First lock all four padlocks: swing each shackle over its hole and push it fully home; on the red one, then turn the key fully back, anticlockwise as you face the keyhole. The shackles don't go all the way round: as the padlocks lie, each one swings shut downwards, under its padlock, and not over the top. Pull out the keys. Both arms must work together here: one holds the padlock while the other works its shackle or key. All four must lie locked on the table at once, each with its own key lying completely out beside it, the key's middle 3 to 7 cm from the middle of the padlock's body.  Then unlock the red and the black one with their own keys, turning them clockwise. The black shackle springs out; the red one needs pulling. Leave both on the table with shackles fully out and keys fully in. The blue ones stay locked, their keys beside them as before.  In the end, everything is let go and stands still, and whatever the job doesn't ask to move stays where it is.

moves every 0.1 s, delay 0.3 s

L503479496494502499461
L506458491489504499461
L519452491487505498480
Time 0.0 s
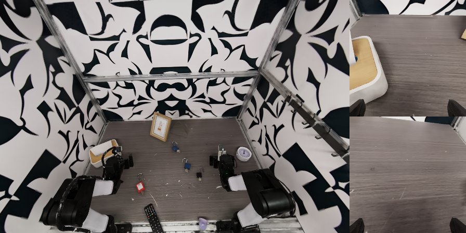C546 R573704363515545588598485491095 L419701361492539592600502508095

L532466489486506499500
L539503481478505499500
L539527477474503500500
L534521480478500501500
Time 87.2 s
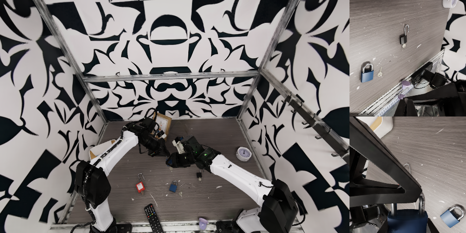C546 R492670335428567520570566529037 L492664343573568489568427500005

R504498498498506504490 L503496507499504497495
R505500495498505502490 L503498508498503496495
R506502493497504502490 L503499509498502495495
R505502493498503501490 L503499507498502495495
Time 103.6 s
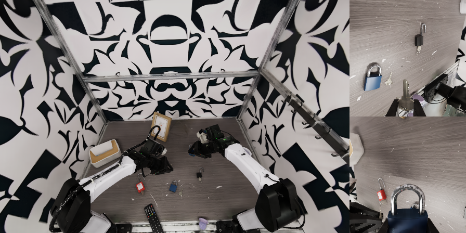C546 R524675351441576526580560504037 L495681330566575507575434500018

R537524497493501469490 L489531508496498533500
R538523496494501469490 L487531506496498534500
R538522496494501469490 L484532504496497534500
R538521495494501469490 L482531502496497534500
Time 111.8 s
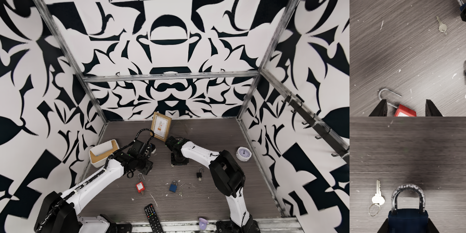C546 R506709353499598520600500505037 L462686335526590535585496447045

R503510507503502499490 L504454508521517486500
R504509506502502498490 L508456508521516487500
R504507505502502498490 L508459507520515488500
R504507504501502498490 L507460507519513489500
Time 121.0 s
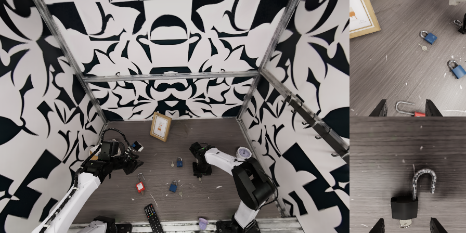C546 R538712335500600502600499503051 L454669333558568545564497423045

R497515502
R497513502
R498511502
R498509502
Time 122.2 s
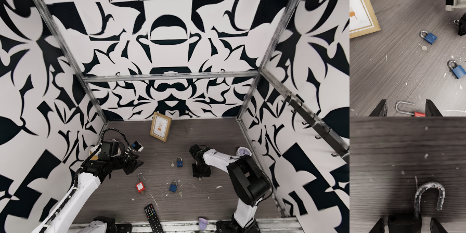C546 R538718336501600502600499502051 L454669333558568545564497423045

R499500501
R498500501
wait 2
R498500501500500500460
R498500501500500500460
R499500501500500500468
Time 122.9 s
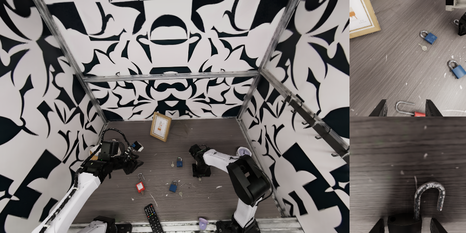C546 R538718336501600502600499501051 L454669333558568545564497423045

R500500500500500499470
R500500500500500499470
R500500500500500500470
R500497500
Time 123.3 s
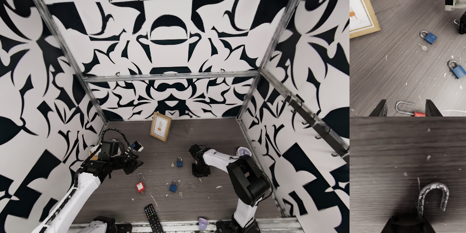C546 R537718336500600502600500501031 L454669333558568545564497423045

R500493500
R500487500
R500481500
R499472501
R499466502
R499462502507494501490
R498460502513488502490
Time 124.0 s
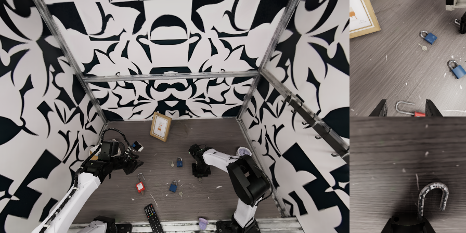C546 R537717336501600501600499501031 L454669333558568545564497423045

R497460503518483503490
R498464503521481502490
R497469505521480502490
R494471508522480503490
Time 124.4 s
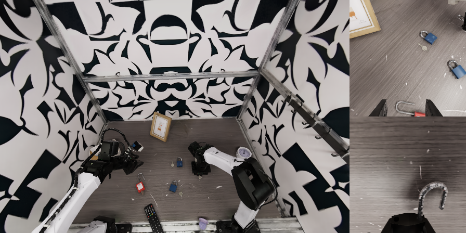C546 R536709336499600505600500506031 L454669333558568545564497423045

R490471512523479505490
R487471513524479506490
R484471515525479508490
R481470516525479509490
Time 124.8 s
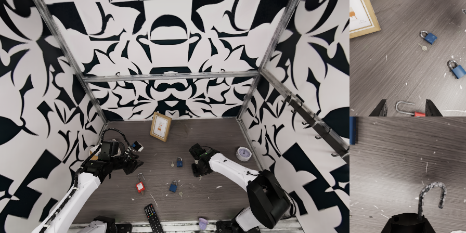C546 R534702335494598520597501524031 L454669333558568545564497423045

R479470517525480511490
R476469517525479512490
R474468516524479514490
R472466516524478516490
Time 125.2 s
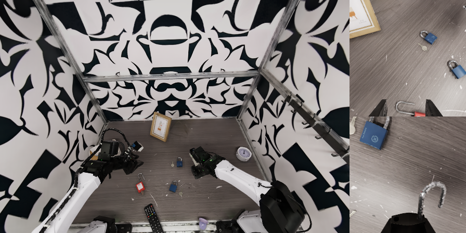C546 R530697336483592535590500544031 L454669333558568545564497423045

R470464516524478518490 L506494503501505498538
R470463516524478519490 L512489505503509496538
R470461516524478520490 L518483507504513494520
R471459516524478521490 L522478509506516492500
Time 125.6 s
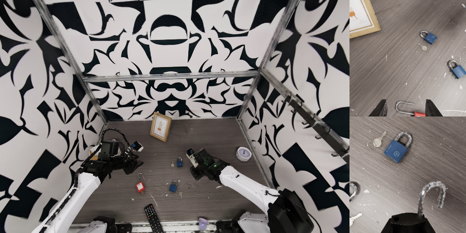C546 R525694337469585542581501559031 L454669333558568545564497423054

R470456515524478522490 L523475509507518491500
R470454514524478523490 L524475508507519490500
R469453513524477524490 L524474508507519489500
R469453512523477525490 L524474508506519489500
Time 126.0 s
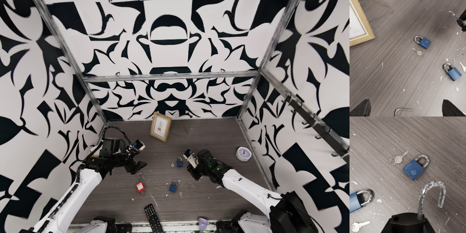C546 R518691339447573543567504574031 L458666335566564540555495416083

R470454511522477525490 L524475507506519489500
R471456509521477525490 L524476506505519489500
R472456507520477525490 L526479503504519488500
R473455505520477526490 L527480502504519488500
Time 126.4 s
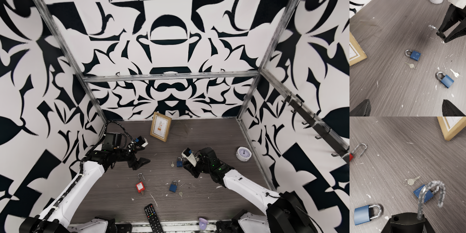C546 R512686341430559540554506584031 L462662338576557532542496409083

R474454504519477526490 L528482500503519488500
R476452503519477527490 L529483499503519488500
R482455501517482522490 L522486498503515490500
R484453501516484521490 L520488497502513491500
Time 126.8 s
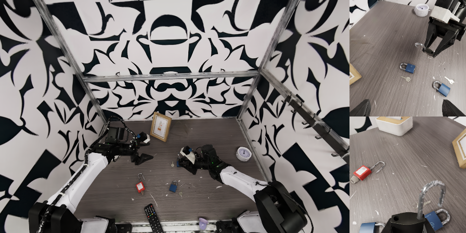C546 R505682343414541530536509593031 L467657340584549522528496404083

R486452502516485520490 L519489498502512491500
R487454503515486519490 L520488499502513491500
R491458504514489516490 L517491500502511492500
R493458503514491515490 L514491499502509493500
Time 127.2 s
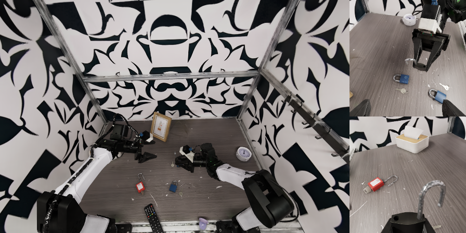C546 R500679343405525517520511597031 L472656340590542513516496401083

R493459503513491515490 L512492498501508493500
R493462504512491515490 L513491499502508493500
R493464503511491514490 L513492501501508494500
R494464502512491514490 L513493501501508494500
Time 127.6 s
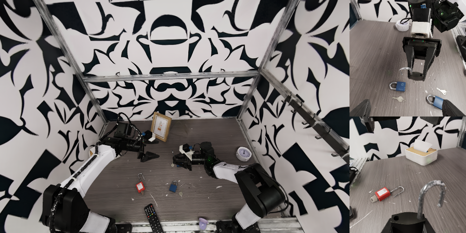C546 R496676343401514509510510599031 L476655340592538506508495400083

R497464501512493512490 L510492500501507495500
R499467501512495509490 L507494499501505495500
R501470500512497507490 L505493499501504496500
R501473501511498506490 L505494499500504496500
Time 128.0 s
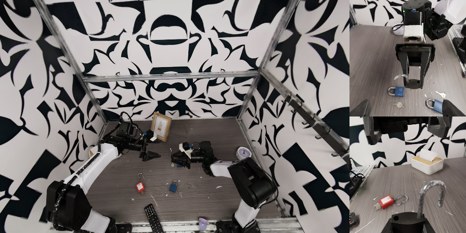C546 R494674344400505502503511599031 L478655341593536502504496400083

R502475501511499505490 L505494499500504496500
R502477502510500505490 L505495499500504496500
R502479502509500504490 L504496499500503497500
R502483502507500503490 L502497499
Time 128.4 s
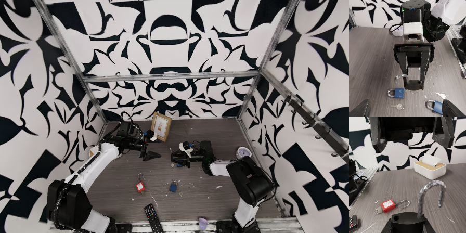C546 R493671344400502499499509600031 L479654341594534501502496400083

R501487501505500502490 L501498499
R501491499503500501490
R500495499
hold
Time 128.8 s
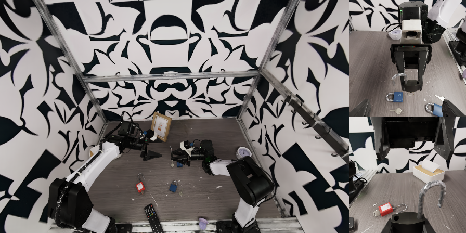C546 R494668345400499499499503600031 L479653341595532498499497400083

hold
R500502501
R500502501
R500502500
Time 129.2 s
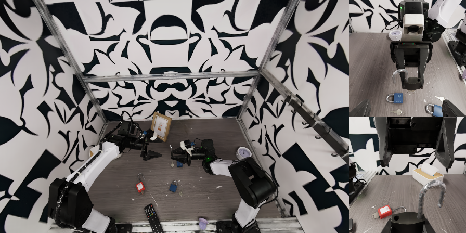C546 R494665344400498498498501600031 L479653341595531498499497400083

R500503500
R500502500
hold
hold
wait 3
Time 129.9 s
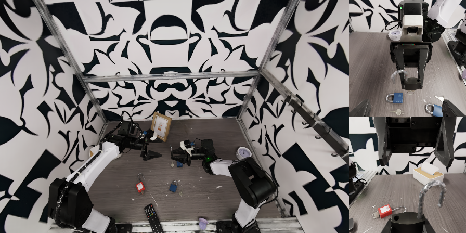C546 R494666344400498498498501600031 L479653340595531498499497400083

R500500500500496501490 L505502502499502501500
R501500500501492501490 L511504504499505501500
R501500500501488501490 L518504505499508501500
R501505500499485500490 L520504503499510500500
R501510498497488499490 L514501500499508500500
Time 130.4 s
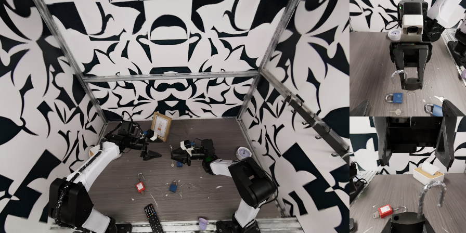C546 R494664344400498496496500600031 L481654341595532496497495400083

R501511496496492499490 L513498496500506499500
R501511496496495499490 L511496495500504499500
R500511498496497499490 L513495495500504498500
R500511500496498499490 L511495498500503498500
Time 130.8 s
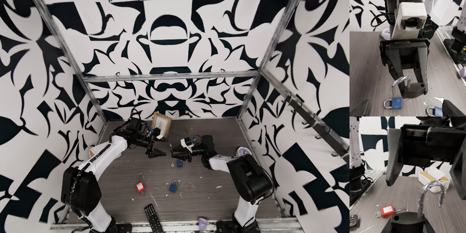C546 R494663345401497486486497599031 L486656343593534488490494401083

R500511501496499498490 L510497500
R500510501496499499490 L509497501
R500505501 L510496501
R500503500 L511496501
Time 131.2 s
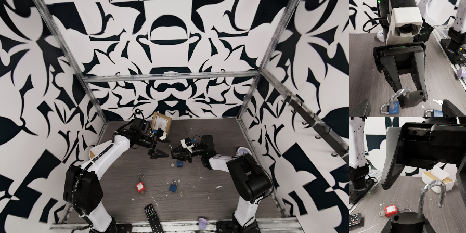C546 R494664344401497484484498599031 L489656341593533485486494401083

L508497502
L504498502
L501499503
L501500503
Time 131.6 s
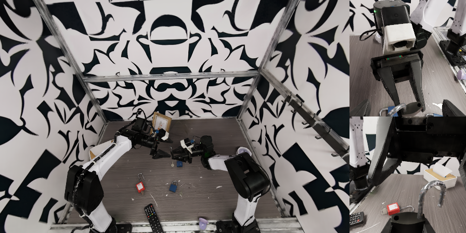C546 R494666344401497483483502599031 L492655341593532484485494401083

L501500503
L500500502
hold
hold
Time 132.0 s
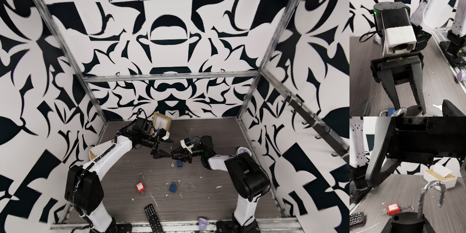C546 R494666344401497483483501599031 L492655341593532484485494401083

hold
hold
hold
L500502500500500501478
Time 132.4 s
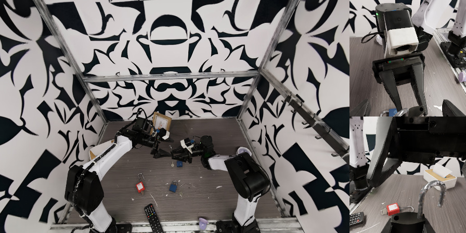C546 R494666344401497483483501599031 L492654341594532485486495401083

L500502500500500501478
L499502500500500501466
L499502500500500501477
L498502500499500501482
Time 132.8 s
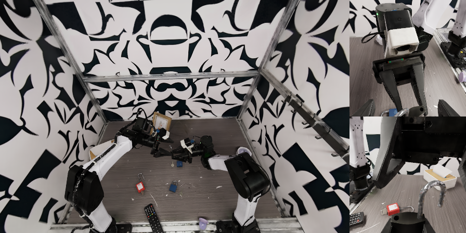C546 R494666344401497483483501599031 L492654341594532485486495401067

L498502500499500501494
L497501500500500500492
L497501500500500500494
L496501500500500500492
